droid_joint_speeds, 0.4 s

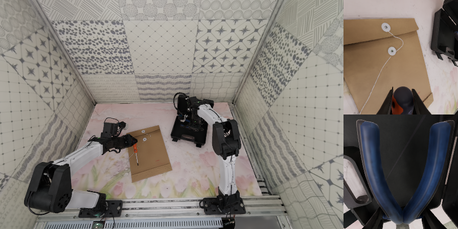R joints 15 122 101 -59 7 -53, 444 -211 81, 18 -8 -98, 90 -39 20, 53. L joints -10 81 44 -17 24 -22, 322 174 110, 44 -51 -74, -7 -84 54, 25. Camera -110 -42 874, 64 -1 -77, -2 -100 0

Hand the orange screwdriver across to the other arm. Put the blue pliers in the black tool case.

[-0.03, 0.13, -0.24, 0.33, -0.06, -0.03, 0.87, -0.36, 0.42, -0.04, 1.06, 0.39, -1.01, 1.00]
